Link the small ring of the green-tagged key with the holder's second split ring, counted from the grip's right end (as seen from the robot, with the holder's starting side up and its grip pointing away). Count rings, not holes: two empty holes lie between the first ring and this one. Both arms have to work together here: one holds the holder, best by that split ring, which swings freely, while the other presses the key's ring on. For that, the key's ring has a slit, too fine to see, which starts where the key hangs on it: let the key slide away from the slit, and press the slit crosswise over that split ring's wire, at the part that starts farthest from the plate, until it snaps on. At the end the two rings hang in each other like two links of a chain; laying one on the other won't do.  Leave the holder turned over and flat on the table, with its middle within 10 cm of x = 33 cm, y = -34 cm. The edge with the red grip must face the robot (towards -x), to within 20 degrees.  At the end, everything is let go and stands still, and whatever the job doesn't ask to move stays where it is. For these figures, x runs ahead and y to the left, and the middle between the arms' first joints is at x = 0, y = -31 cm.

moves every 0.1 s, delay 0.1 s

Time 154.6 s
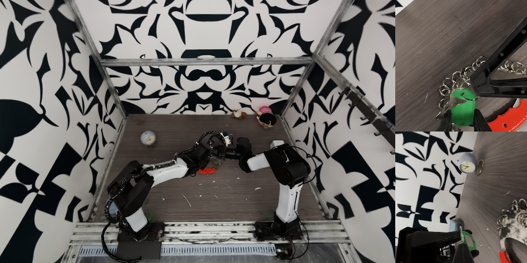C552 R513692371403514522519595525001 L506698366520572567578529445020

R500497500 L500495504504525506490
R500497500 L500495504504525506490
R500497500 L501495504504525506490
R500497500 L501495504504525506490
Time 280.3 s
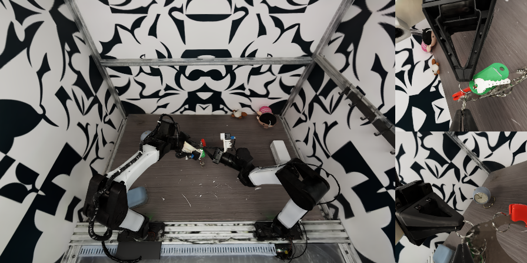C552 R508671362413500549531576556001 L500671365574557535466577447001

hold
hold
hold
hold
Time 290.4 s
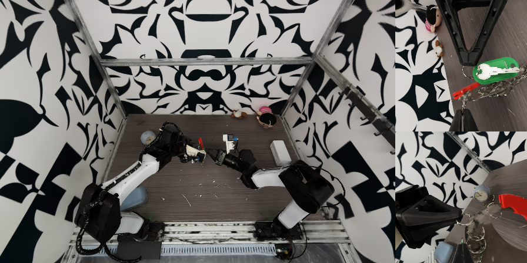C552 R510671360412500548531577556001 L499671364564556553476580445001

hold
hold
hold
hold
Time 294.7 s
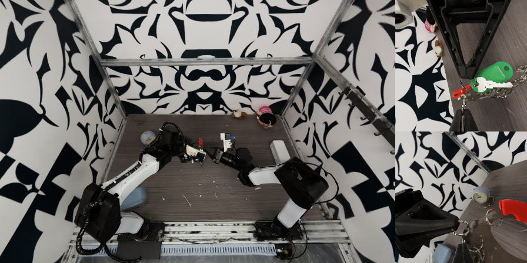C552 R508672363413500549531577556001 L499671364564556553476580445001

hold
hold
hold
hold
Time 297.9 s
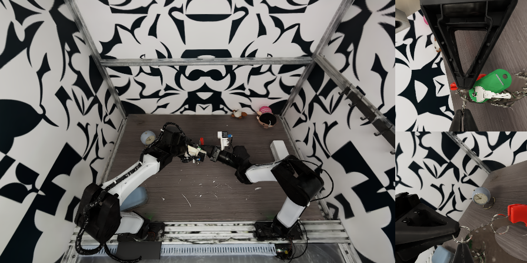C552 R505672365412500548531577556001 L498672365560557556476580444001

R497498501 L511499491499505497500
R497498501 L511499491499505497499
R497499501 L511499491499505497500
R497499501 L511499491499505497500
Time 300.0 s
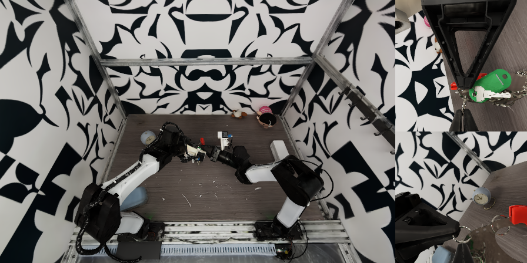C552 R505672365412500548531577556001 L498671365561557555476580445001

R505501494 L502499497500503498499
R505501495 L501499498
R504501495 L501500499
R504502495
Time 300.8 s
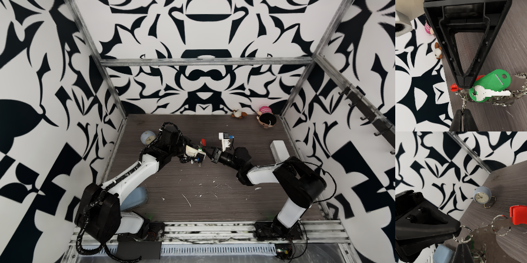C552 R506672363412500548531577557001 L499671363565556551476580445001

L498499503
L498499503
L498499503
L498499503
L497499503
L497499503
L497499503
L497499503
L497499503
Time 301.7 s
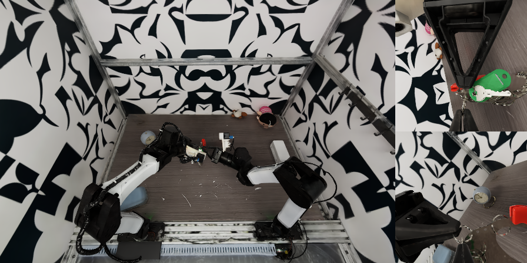C552 R506672363412500548531577556001 L499671363565556551476580445001

L498499503
L498499503
L498499502
L498499502
L498499502
L498499502
L498499502
L499499502
hold
R498500500
R497500501
R496499501
R495499502
R495499502500500500514
R495499502500500500508
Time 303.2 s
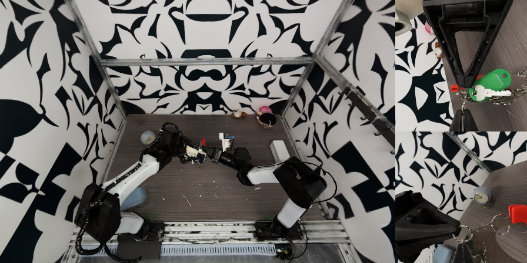C552 R506672363413500549531577556002 L499671364565556552475580445001

R495499502500500500505
R495496501
R495495501 L501500498
R496495502 L501500498
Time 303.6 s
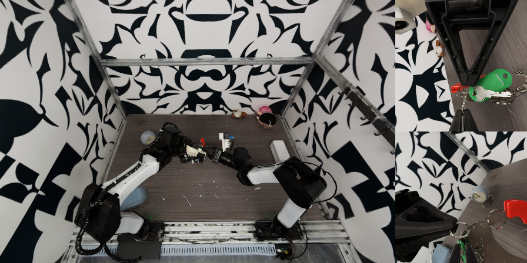C552 R506673363413501549532577555008 L499671364564555553476580446001

R497496502 L501500498
R497496502501500501505 L501500498
R498499501501500500505 L501500498
L501500498
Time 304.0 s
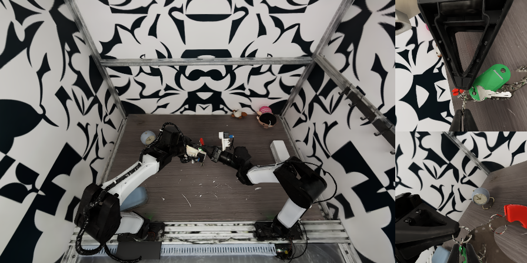C552 R506671364413500549532577556011 L499671364564555553476580446001

R499501499 L501500498
R499501498
hold
R503500497
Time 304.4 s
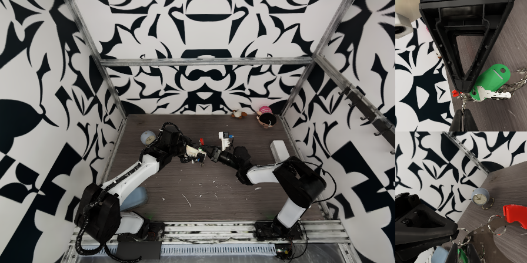C552 R506672364413501550532576556012 L499671364565555553476580446001

R507501495
R510501493
R513501491 L499502500
R513498489
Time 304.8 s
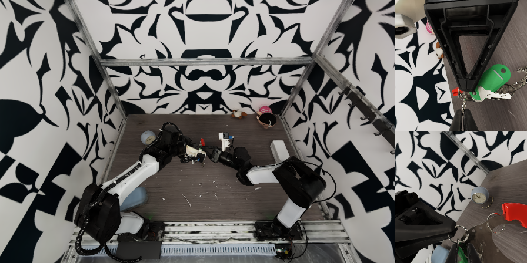C552 R506673364413501549533577556012 L500671364565555552476580445001

R511498491
R512497492 L499501501
R513496493
R514495492
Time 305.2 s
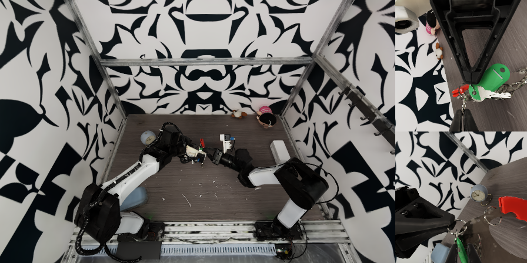C552 R508674362413502550533577555012 L500671363565555552476580445001

R513492492
R510490493502499502500
R508490494502499502500
R506491495502499502500
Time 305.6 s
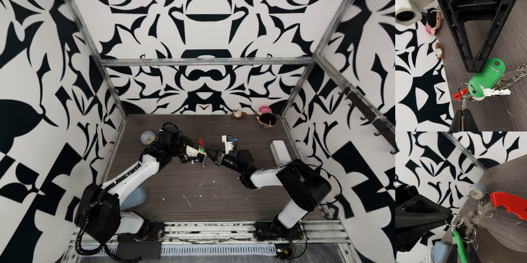C552 R510674361413503550534577554012 L500671363565555552476580445001

R506492495502499502500
R506493495
R506493495
R505493496
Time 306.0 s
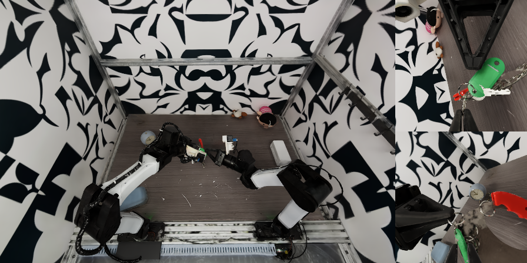C552 R511674361413503550534577554012 L499671364565555552476580445001

R502493498
R501496499
hold
hold
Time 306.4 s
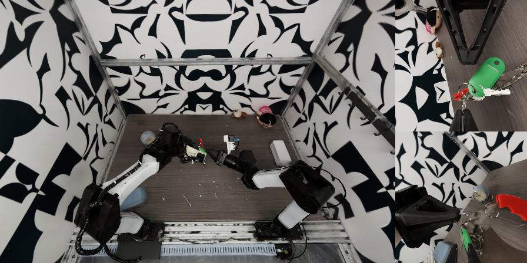C552 R511672360413500549532576556012 L499671364565555552476580445001

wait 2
R512500495
R524499489499499499500
R535497490498497497500
R537497494498493496500
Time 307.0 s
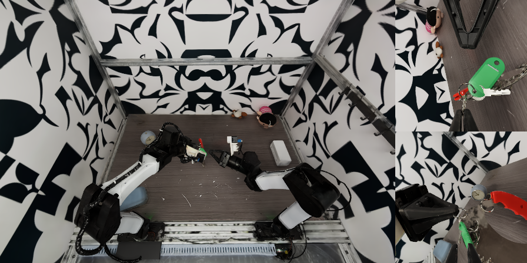C552 R517671358413500550532576556012 L499671364565555552476580445001

R536503500495489492500 L499500500499498499499
R535514500492486489500 L498501499499495497500
R527517499490485488500 L497501498499492495499
R519513499492484490500 L497502497498490494499
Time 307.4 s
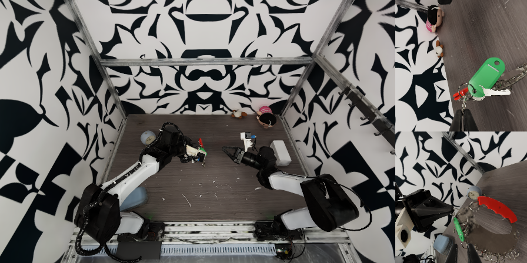C552 R532669361412504547534576556012 L499671364564555554478580444001

R513510499493485492500 L497504496498489493499
R514511500492486492500 L498504497498488492499
R515513501492487493500 L496504497498487491499
R515514503492488493500 L496502498498486490500
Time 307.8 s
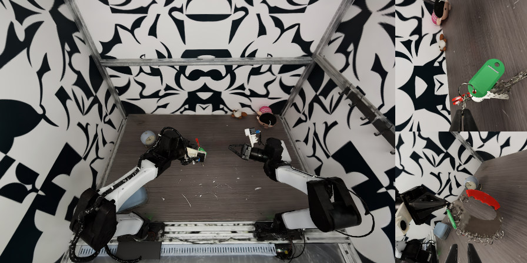C552 R539669363408512538533575557012 L498671363562551560489580442001

R515517503492488493500 L496501498498484489499
R516520503490488493500 L496501499498484488500
R514520501490489494500 L495501499498482488500
R511519499490490496500 L494501500498481488499
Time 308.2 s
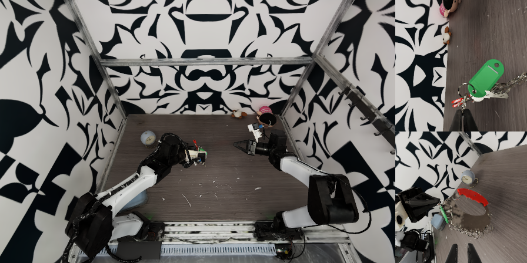C552 R545669367407519531534573559012 L497672361558547567505579439001

R508520496490490497500 L494500499498480487499
R508518497491491497500 L493499500498480486500
R509516498491491498500 L492500500499479486499
R510514498491492498500 L492500500499478486500
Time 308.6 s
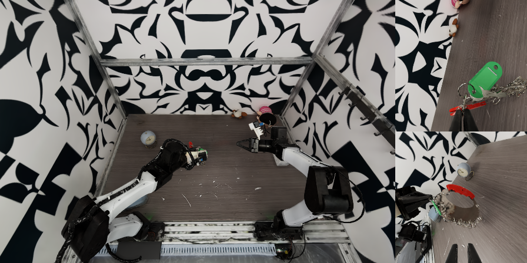C552 R549672370407525526535573558012 L497672359551543574524576439001

R509514498491492499500 L492500499499477486500
R508515496491492499500 L490499500498477485499
R508514496491492500500 L488499500498476485499
R508513496490492500500 L487500500498475485499
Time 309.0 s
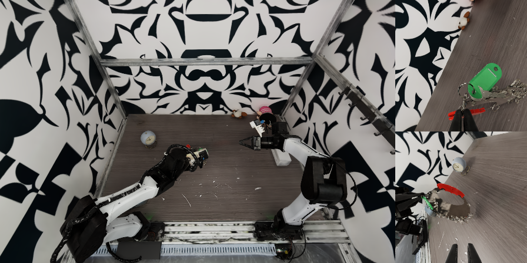C552 R554675373407530521536572559012 L496672358542539582544570444001

R508512496490493501500 L488502499498475485499
R507511496490493501500 L487503499498474485499
R509513497489493500500 L486505499498474486499
R512514500489493500500 L486507499497474487499
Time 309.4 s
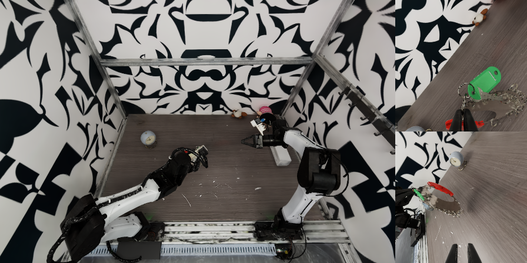C552 R557677376407533516536571560012 L496670357531535588565560453001

R514515500488493499500 L486509499497474488500
R514517498487492498500 L487509499496474488499
R514517497487492497500 L487507499496474489499
R513516496487492497500 L487505499496475489499
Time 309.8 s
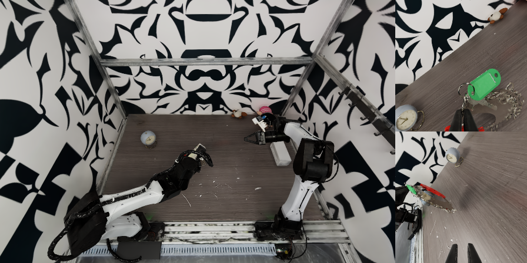C552 R562680382407536512535570562012 L494671355518534592582547467001

R508513491486494499500 L487506500497480494499
R507512490486494499500 L486509499496482496500
R506511490486494499500 L487511498496483498500
R506511492486495500500 L489511497496484499500
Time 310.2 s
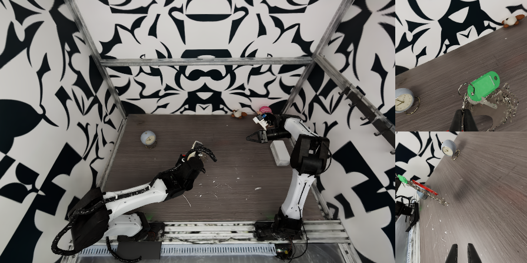C552 R566683385408540507535569563012 L493670355507534594592535481001

R505510490486496500500 L490510497497487501499
R502508487486497501500 L488511496496485500499
R499505486487498502500 L487511496496482499499
R497504486487498503500 L488510495495480497499
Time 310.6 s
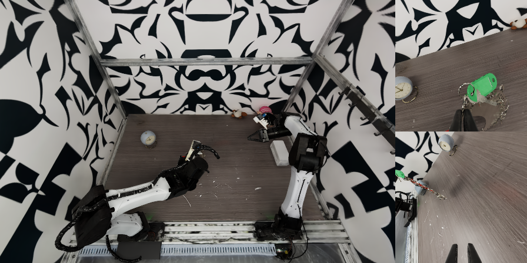C552 R569684386409542504535569563012 L493670355500536593596526490001

R497505487487499503500 L486511494495479497499
R497505488487499503500 L483512493495479498499
R498505488488499503500 L481512493495479499499
R498504489489499502500 L481512492496480501500
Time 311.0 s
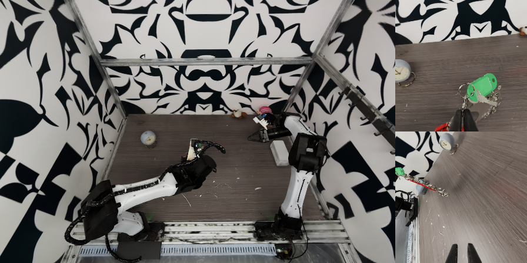C552 R568685386409542503534571562012 L494669355491541591599512505001

R498501490491499502500 L481511492496481502499
R498497492493499501500 L480510491496482503499
R499496494495500501500 L480509492496482504499
R499498495496500501500 L479508492497484505499
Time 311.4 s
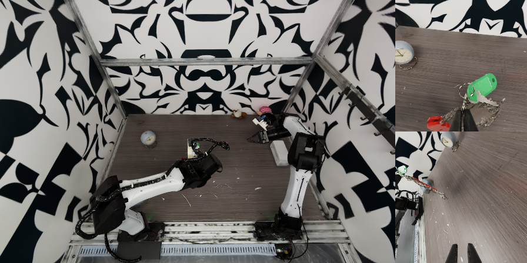C552 R568686384409541499533575558012 L493670354482547587598500520001

R499500497 L480508492497485506500
L479508492497487507500
L481507492497488508499
L482507493497492511499
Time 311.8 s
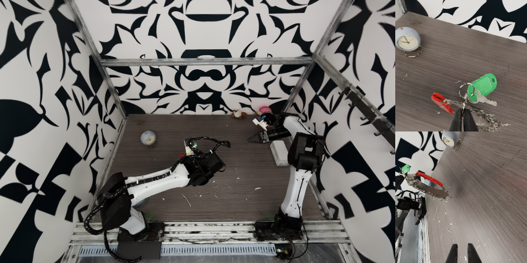C552 R568685383408540498532576556012 L492670353476551583594492533001

L483507494497495513499
L484507494497497514500
L485507495497498515499
L486506495497499515500
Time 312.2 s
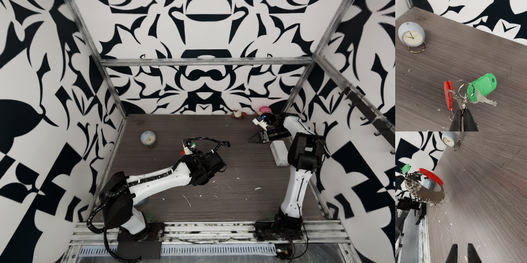C552 R568685383408540498532576556012 L491671353473552581592490537001

L487505496498499514499
L489502496499499512499
L491499497500499509500
L493498498500500506500
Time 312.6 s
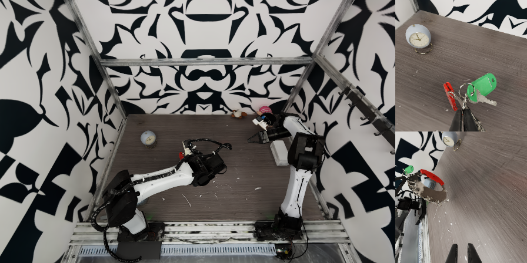C552 R568686383408540498532576556012 L489673352468551580592499538001

L496498499
L498499500
hold
hold
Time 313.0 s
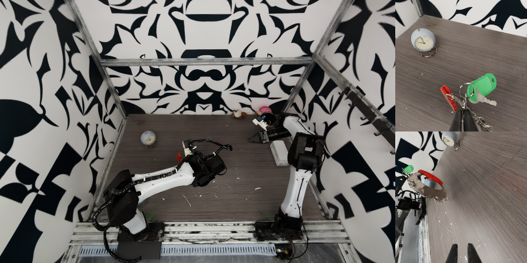C552 R568686383408540498532577556012 L488672352465549580592502539001

hold
hold
hold
hold
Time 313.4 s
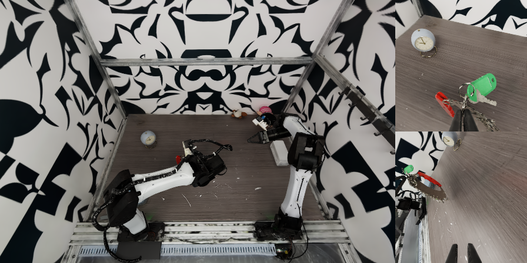C552 R568686383408540498532577556012 L488672352465549580592503538001

hold
hold
hold
hold
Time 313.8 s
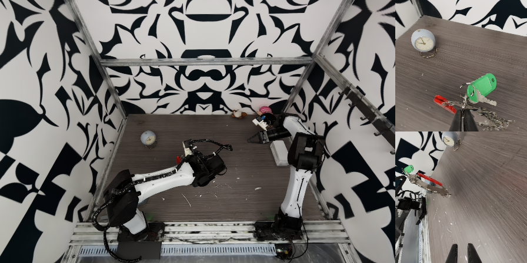C552 R568686383408540498532577556012 L488672352465549580592503538001

hold
hold
hold
hold
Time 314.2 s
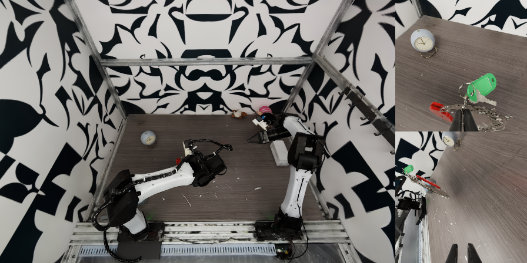C552 R568686383408540498532577556012 L488672352466549580592503538001

hold
hold
hold
hold
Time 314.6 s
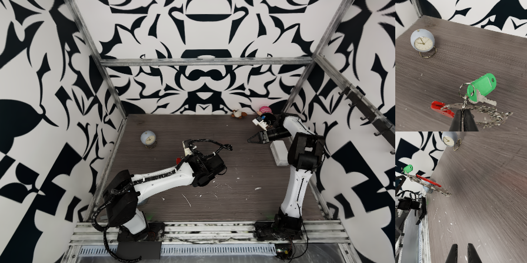C552 R568686383408540498532577556012 L488672352466549580592502538001

hold
hold
hold
hold
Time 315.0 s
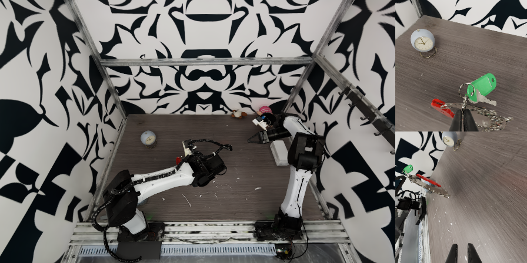C552 R568686383408540498532577556012 L488672352466549580592502538001

hold
hold
hold
hold
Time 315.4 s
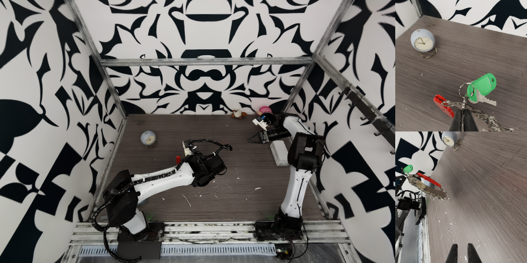C552 R568686383408540498532577556012 L488672352466549580592502538001

hold
hold
hold
hold
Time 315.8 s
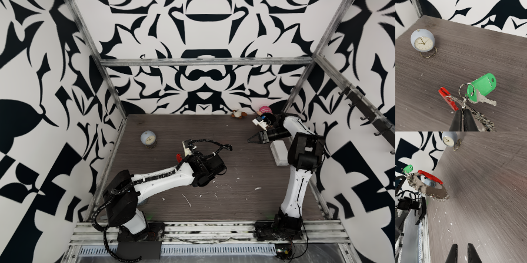C552 R568686383408540498532577556012 L488672352466549580592502538001

hold
hold
hold
hold
